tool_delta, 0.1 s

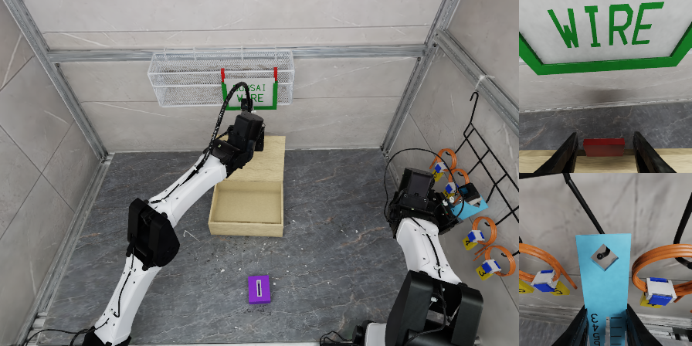R 488 653 417, 91 37 18, 15 11 -98, 38. L -41 628 711, 4 42 91, 100 2 -6, 56. Camera 885, -1 76 65, 100 1 0

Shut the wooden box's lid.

R500501504500500500496 L500499499501501499495
